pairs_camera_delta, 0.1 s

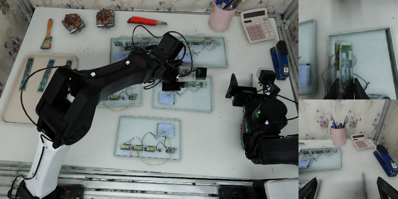R 317 -66 677, 13 -83 54, 99 10 -8, 95. L 126 -61 756, 62 20 76, -11 98 -17, 23. Camera 718, -1 -42 -91

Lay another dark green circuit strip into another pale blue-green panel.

R: position x=+0 y=+0 z=+0 | L: position x=+14 y=-3 z=-11 rotation rx=+1.3 ry=+3.3 rz=+1.1 grip=-10
